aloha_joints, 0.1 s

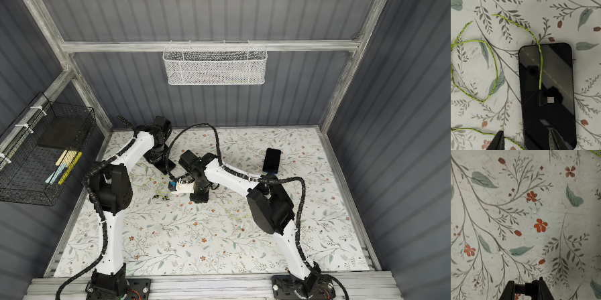R joints 47 126 106 -59 -9 -40, 299 57 69, 0 24 -97, 100 -5 -2, 19. L joints -12 131 115 -61 -21 -54, 500 257 85, 29 31 -90, 70 -71 -2, 37. Camera -121 -57 882, 64 0 -77, -2 -100 -1
[-0.214, 2.280, 2.004, -1.056, -0.374, -0.951, 0.40, 0.817, 2.195, 1.846, -1.037, -0.158, -0.691, 0.21]

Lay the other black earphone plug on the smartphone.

[-0.199, 2.162, 1.917, -1.074, -0.368, -0.933, 0.40, 0.731, 2.098, 1.799, -1.048, -0.192, -0.739, 0.17]
